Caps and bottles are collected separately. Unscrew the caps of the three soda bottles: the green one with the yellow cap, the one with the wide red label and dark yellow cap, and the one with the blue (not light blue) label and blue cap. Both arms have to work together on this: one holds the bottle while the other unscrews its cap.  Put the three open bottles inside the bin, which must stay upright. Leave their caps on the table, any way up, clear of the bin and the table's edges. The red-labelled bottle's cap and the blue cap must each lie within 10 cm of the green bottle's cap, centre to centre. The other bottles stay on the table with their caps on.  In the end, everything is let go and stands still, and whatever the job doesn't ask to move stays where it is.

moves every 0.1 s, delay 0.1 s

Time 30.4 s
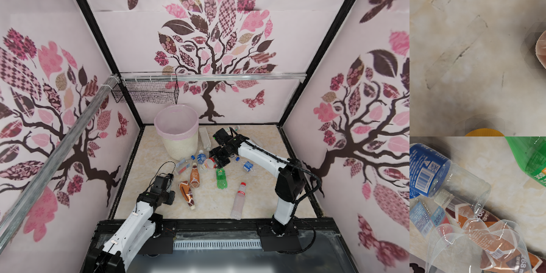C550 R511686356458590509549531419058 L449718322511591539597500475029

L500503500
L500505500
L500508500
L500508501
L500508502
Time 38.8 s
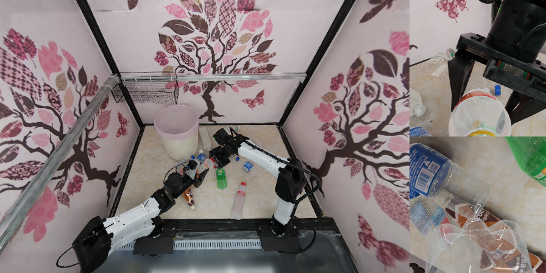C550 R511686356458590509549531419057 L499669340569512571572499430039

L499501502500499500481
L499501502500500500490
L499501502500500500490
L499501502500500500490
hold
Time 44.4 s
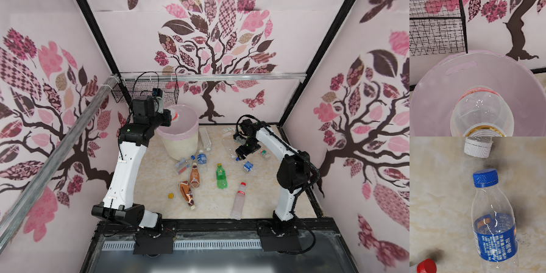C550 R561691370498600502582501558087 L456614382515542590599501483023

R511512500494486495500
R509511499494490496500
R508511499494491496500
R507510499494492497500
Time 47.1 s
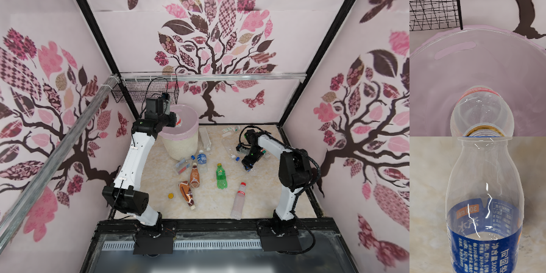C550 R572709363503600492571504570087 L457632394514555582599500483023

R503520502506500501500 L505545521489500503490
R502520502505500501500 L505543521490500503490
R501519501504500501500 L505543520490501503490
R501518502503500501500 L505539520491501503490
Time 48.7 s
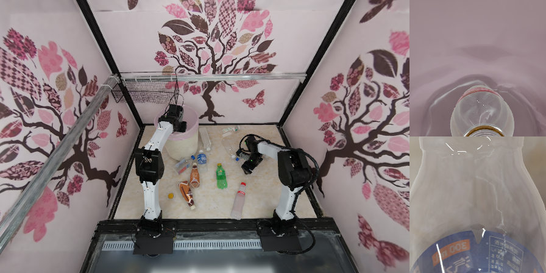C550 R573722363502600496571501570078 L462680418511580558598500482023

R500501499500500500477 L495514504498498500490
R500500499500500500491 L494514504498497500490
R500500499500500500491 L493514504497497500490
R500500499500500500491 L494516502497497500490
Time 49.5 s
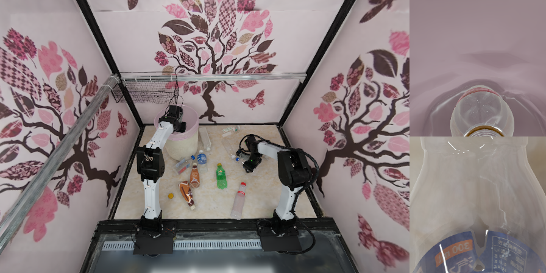C550 R573722363502600496571501570055 L460683420510581558599500483023

L497515496496498501490
L497516495495498501490
L497516494495498501490
L497516494495498501490
L497516494495498501490
L497515494495498501490
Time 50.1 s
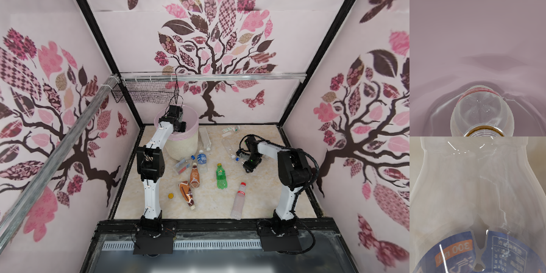C550 R573722363502600496571501570055 L460683421510580559599500483023

L498513495496499501490
L498508496497499500490
L498506496
L499506496
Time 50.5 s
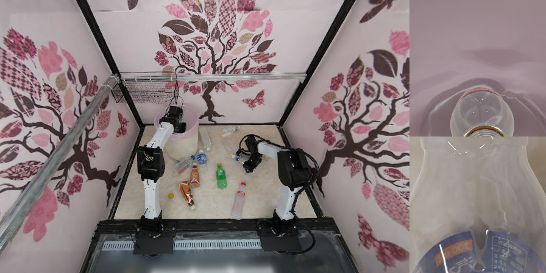C550 R573722363502600496571501570055 L460685420509581558599500484023

L499506496
L499505496
R500494499 L499505496497500501518
R500488499 L499505496497500501518
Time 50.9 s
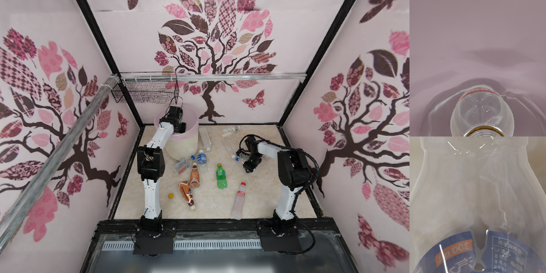C550 R573722363502600496571501570055 L460686420509581557599500485025

R500474499 L499505496497500501513
R500459500
R499458502 L501493502
R496448506504498502490 L501491499
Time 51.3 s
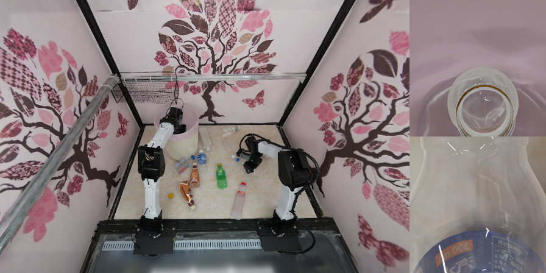C550 R574719361503600493571503570055 L459689418508584553599500485040

R493445505504497503490 L500490496501501500500
R494452502503497502490 L500490495
R486456500504492505490 L503479491501503501500
R479460497503488508490 L506472487501504502500
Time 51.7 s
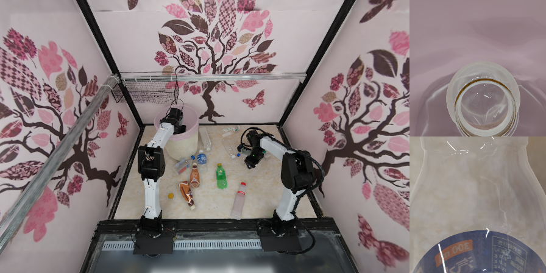C550 R573708363502600496570501571055 L459690417508585552599500485040

R468465496504482512490 L508457483503505502500
R461467498506478515490 L510441483506505501500
R468473499506482513490 L510439488509505500500
R469475501507483513490 L509431490513504499500
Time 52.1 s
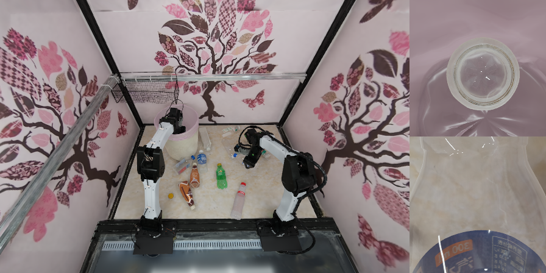C550 R567703361496600496558506581055 L459688413507588548599501484040

R469476501507483513490 L507432488514503498500
R468476502508483513490 L505437488513503498500
R466475502509482513490 L504437484514502498500
R466475502509482514490 L502439480514502498500
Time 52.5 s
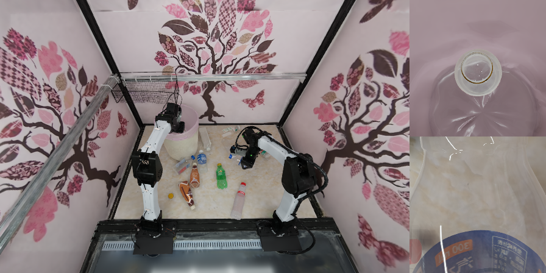C550 R560701360488599496545509589055 L459673410508583555599501483040

R467476502509483514490 L501443478513501497500
R466476502509483514490 L502443476514502497500
R466475502509482515490 L502444474514502497500
R465475501509482515490 L502446473514502497500
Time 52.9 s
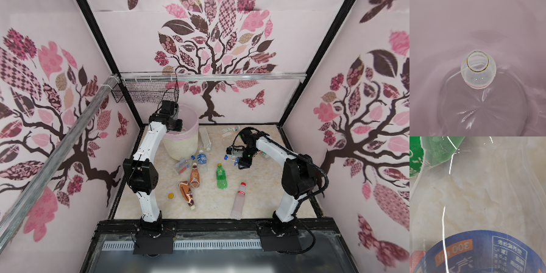C550 R553700359480598497529509595055 L458661403510578562599501483040

R465474501509482515490 L502445472515502497500
R465474501510482515490 L502445471515502497500
R464473501510482516490 L502447470515502497500
R463472502511481516490 L504447470516503498500
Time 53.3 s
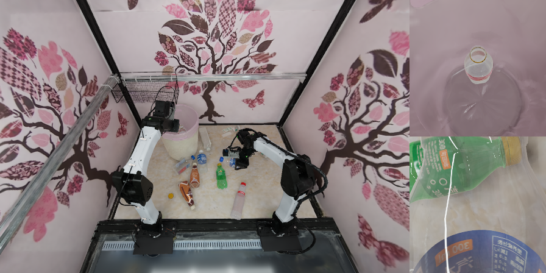C550 R545699358472596496513508599055 L457649394511572569599501483040

R462471501511481517490 L505449468516505499500
R464471502511482516490 L506453472515506500500
R461470502512480518490 L511460470515509503510
R457469502512478519490 L516469466514512505510
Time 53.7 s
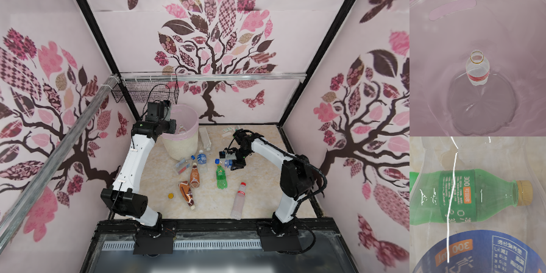C550 R538697357464593495495503600055 L456638385512565575598502482042

R454468501513477520490 L523484463511517508511
R453468501513476521490 L525491464511519509505
R461473502511481518490 L521491476511516508500
R462474502510482518490 L523496478510517508500
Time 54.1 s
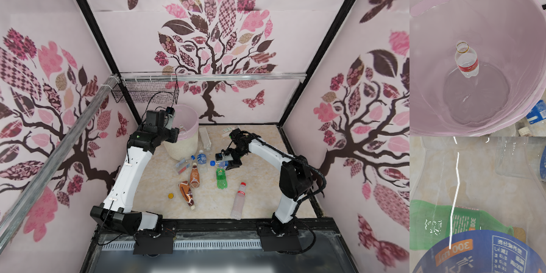C550 R528694356453588494475493597055 L461638372518563575595510469054

R461476502510481518490 L525498478510518508500
R464478502509483516490 L522497480510516507500
R464478501509483516490 L523496477511518507500
R464477500509483516490 L524495477513520508500
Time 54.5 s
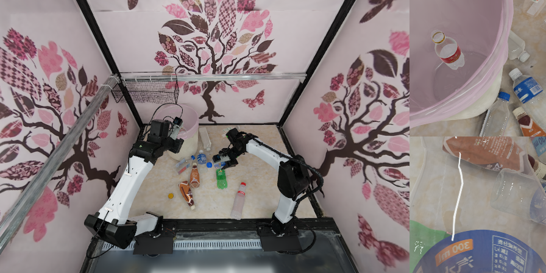C550 R521692355445583492462484591055 L467644364524565572588518455054

R470477501507487514490 L521493482512517506500
R473478502506489513490 L522495481512519507500
R477479502505491512490 L524497480513521508500
R481481503504493510490 L521497483511518506500
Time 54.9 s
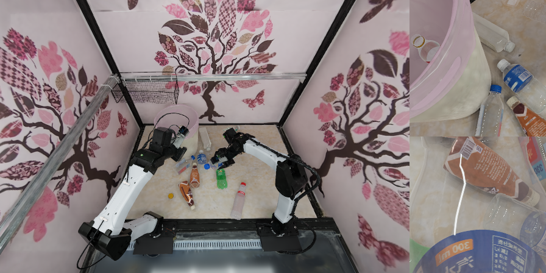C550 R516691355441580490453476585055 L472649357530565570577527443054

R483482502504495509490 L522497481512519506500
R485482502503497508490 L524498480513521506500
R486482502502497507490 L529504473513525507500
R487483501502497507490 L529505472513526508500
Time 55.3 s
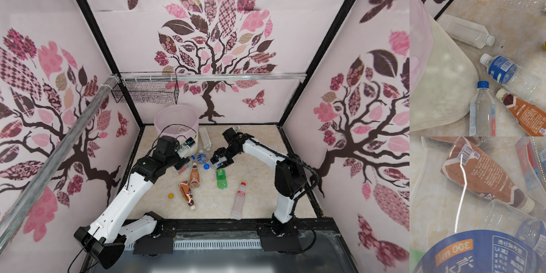C550 R514690355439579489451474583055 L477655349536566566562535430054

R488483501502497507490 L522496483512519504500
R490485501501498506490 L521495486512518503500
R493490501501499504490 L520494488512517502500
R496494501 L521497485511518502500
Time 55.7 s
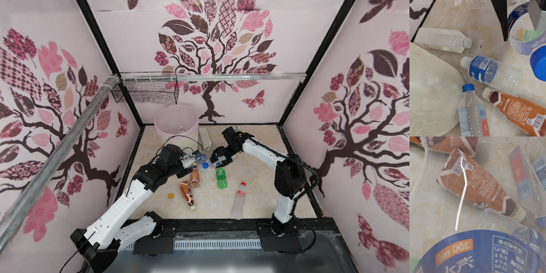C550 R512687355436576489451470582055 L482660342543566561545543422054

R498498500 L517492489510514500500
L516490491510512499500
L516489492509511498500
L515490492509511498500
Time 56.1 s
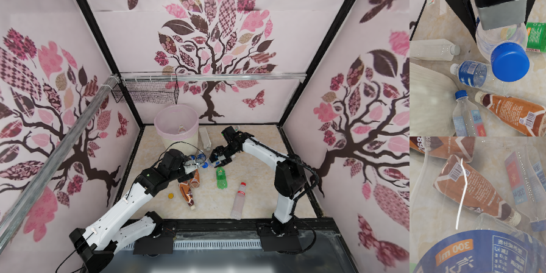C550 R511686355435575489451469581055 L485663338546567558533548419054

L513490494509510498500
L513490494508509497500
L512488496508508496500
L512488496507508496500
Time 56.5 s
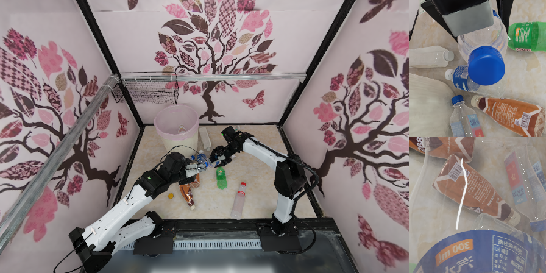C550 R511686355434575489451469581055 L487665335549567557526551418054

L513488495507508496500
L513488495507508496500
L512487496519522510500
L510486498531535523500
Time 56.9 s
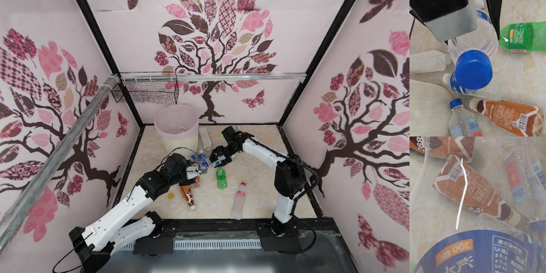C550 R511686355434575489451469581055 L488666334550567555521553418054

L509485499541546533500
L509485499546552539500
L509485499536540528500
L508485499524526516500
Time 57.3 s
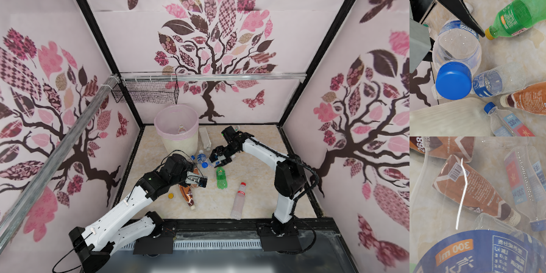C550 R511686355434575489451469582055 L488666334550567555471573438054

L508485499515515505500
L508486499510509500500
L508485499508506497500
L508486499506505496500
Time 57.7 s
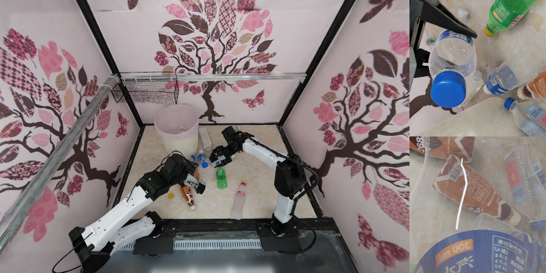C550 R511686355434575489451469582055 L488665334551566556454575453054

L507488499505503496500
L505492500502502497500
L504496499
L502499500
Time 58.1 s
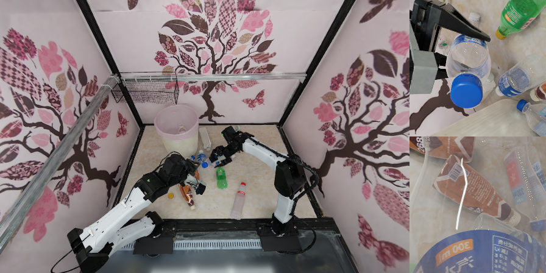C550 R511686355434575489451469582055 L490662334554562557454578458054

hold
hold
hold
hold
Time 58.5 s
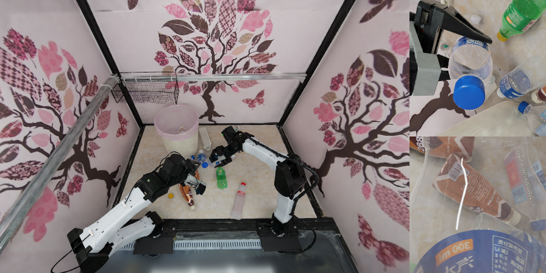C550 R511686356435575489451469582055 L490662334555562557455579458054

L505499505501499499500
L510497510502499498500
L519500516502499497500
L524503520502499497500
L519501516502498498500
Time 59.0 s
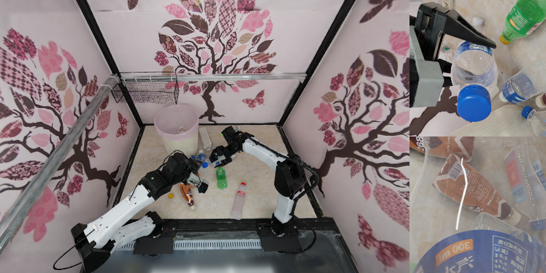C550 R511686356435575489451469582055 L494664336556562556454579459054

L515502515502498498500
L511502513502498498500
L508501511502498499500
L504501508
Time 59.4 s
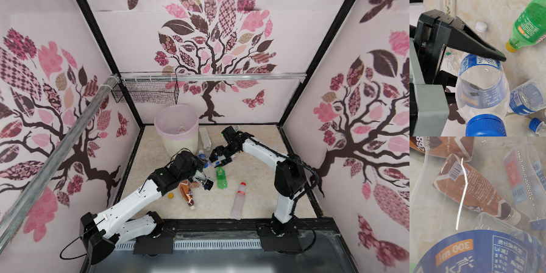C550 R511686356435575489451469582055 L499666340556561556455579459054

L501499504
L499498503
L499498503
L499498503
L500498502
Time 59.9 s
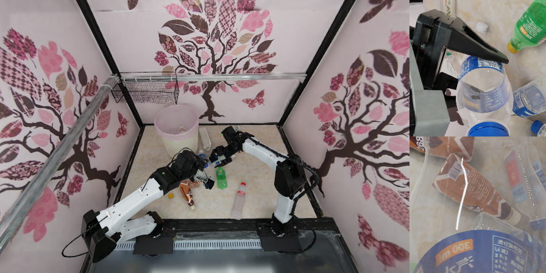C550 R511686356435575489451469582055 L500667341556561556455579459054

L500499502
hold
hold
hold
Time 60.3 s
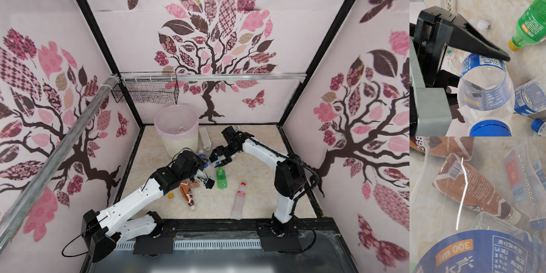C550 R511686356435575490451469582055 L500666341555561557455579459054

hold
L500499500488486486491
L500499500475473472491
L501503500476476475494
L501507500483484483500
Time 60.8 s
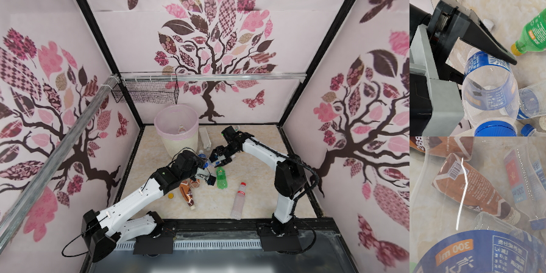C550 R511686356435575490451469582055 L500666342556559558472579446045

L501507499491492492500
L501506499495496496500
L500505498496498499473
L499505498497500500473
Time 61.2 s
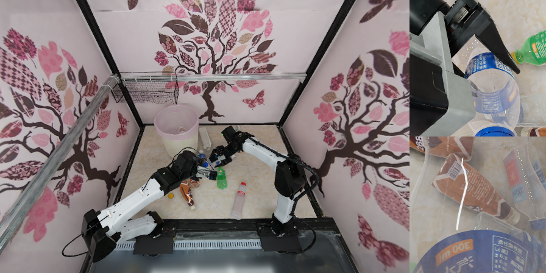C550 R511686356435575490452469582055 L501667342556559558487576436039

R500501498 L500502499499500500485
R500501498 L500500500500500500490
R500501498 L501500500500500500490
R500501498 L500500500500500500490
R500501498
R500501498
R500501498 L500500500486486486490
R500501498 L500500500473473472490
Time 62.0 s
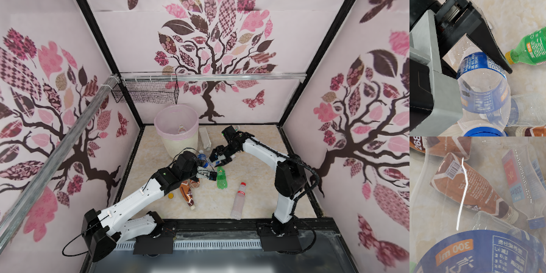C550 R511686356435575490452469582055 L501667342556560558488574434029

L499499500462461460490
L499499500456455454490
L499499499454452451490
L499499499453451450490
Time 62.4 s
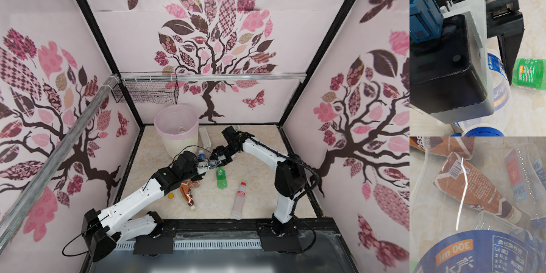C550 R511686356435575490451470582055 L501667341556560557536545418029

L499499499452450450490
L499499499452450450490
L499499499452450449490
R498499501 L498499499452450449490
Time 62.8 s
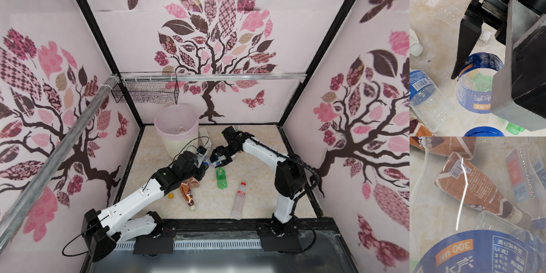C550 R512686355435576489451470582055 L501667341556560558579482442029

R498499501 L499498499452450449490
R497499499 L500499499452451449490
R497499499 L500499498465465463490
R497499499 L499498498478479477490
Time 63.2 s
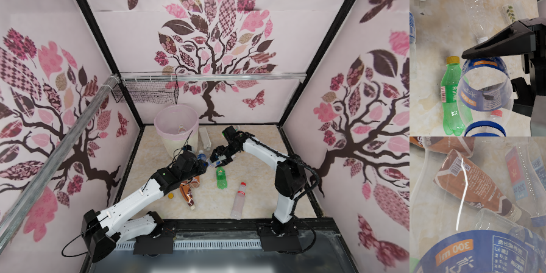C550 R512686356436576490451469582055 L500667341555560558573432502029

R497499499 L498496496489490488490
R497499499 L496493494495496494490
R497499499 L496492492498499497490
L495492491
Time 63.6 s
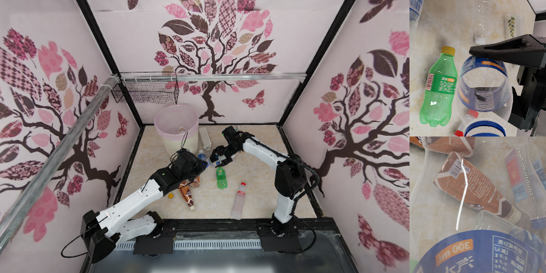C550 R511686355435575489451469581055 L499667341555560559561423522029

R501501502 L496494493
R503502503 L497495495
R504503504 L498496496
R504503504 L498496496
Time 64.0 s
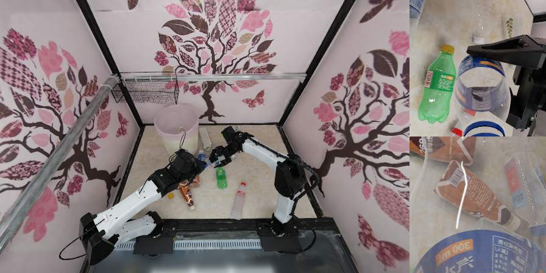C550 R510685355434574488451469581055 L499666340555559559559423523029

R504503504 L498497496
R504503504 L498497496
R504503504 L499497496
R504503503 L499497497
R503502503 L500498498
R502502501 L500499498
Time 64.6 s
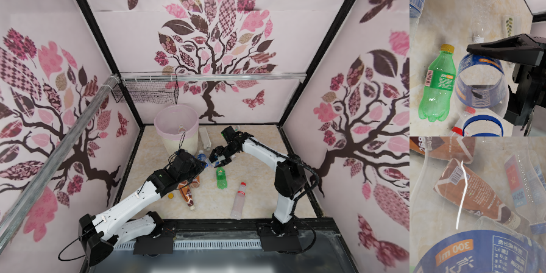C550 R510686355434574489451469581055 L498665339556559559559422522029

hold
L499501499
hold
hold
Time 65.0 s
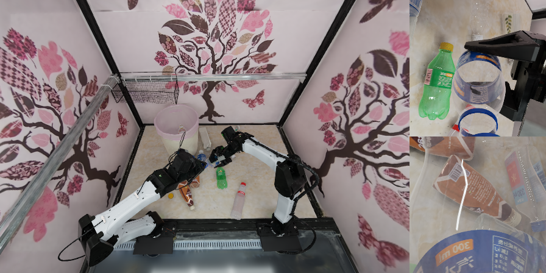C550 R511686355435575489451469582055 L498665339556559558560423521029

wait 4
L495500498500500501490
L490499495500501502490
L477503489502502507490
L467507485503504512490
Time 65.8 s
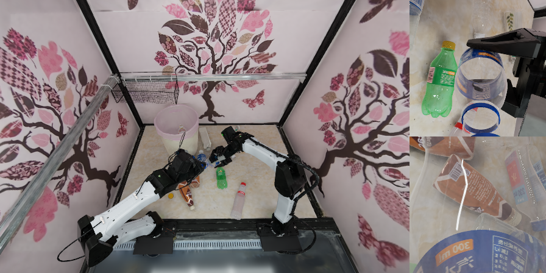C550 R511686355435575489451469582055 L497664338556560557561423520029

L460519487504505517490
L458534490502506522490
L466541492500505521490
L469547494498506522490
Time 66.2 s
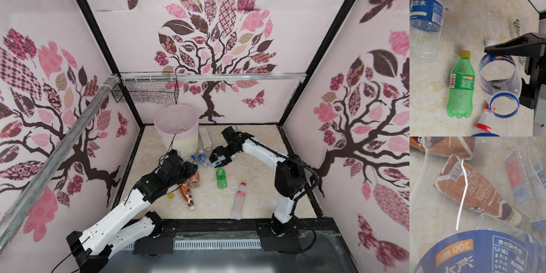C550 R511686355435575489451469582055 L486664335551562561570430513029

L469546495499507522490
L471542497499506520490
L470543496498507520490
L470543496498507520490
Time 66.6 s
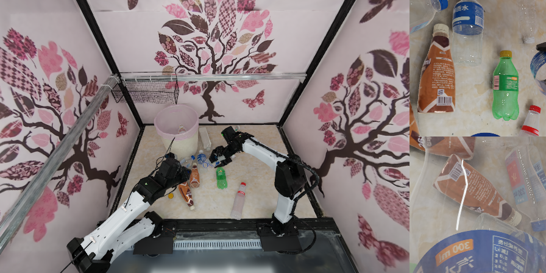C550 R511686355435575489451469582055 L478675334541570559583444509029

L470542496497507519490
L470544495496507519490
L469544495496508519490
L469545495495507519490
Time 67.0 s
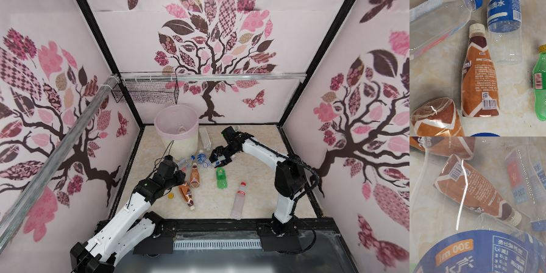C550 R511686355435575489451469582055 L469684335531576557591460505029

L469545495494508518490
L469544495494508518490
L468545496493508518490
L469545496493508516490
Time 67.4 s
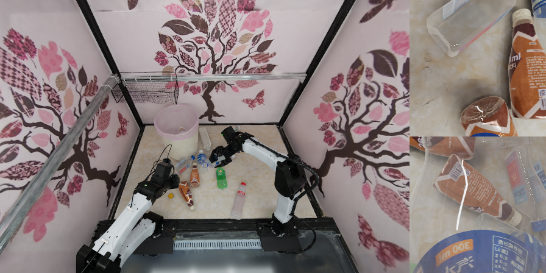C550 R511686355435575489451469582055 L459695334520583553597476501029

L469545498493508515490
L469544498493508514490
L473544498493508512490
L476545499493508510490
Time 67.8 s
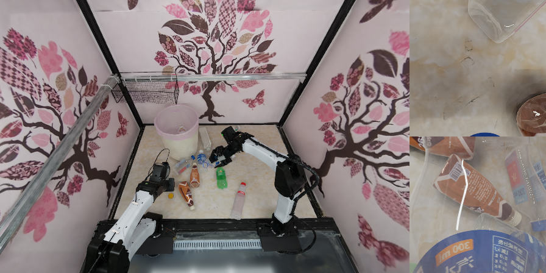C550 R511686355435575489451469582055 L449707334509589545600492497029

L485542498496506507490
L492537499498504504490
L497527499500503501490
L498519501
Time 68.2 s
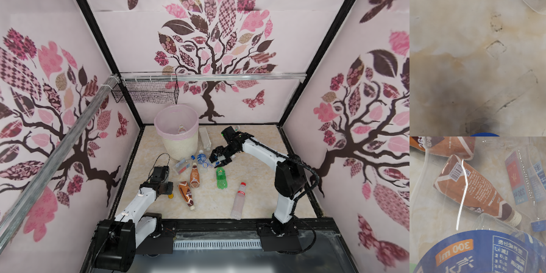C550 R511686355435575489451469582055 L444719333504592538600499492029

L498514500
L499512496
L498510494498499499514
L498510492498499499514
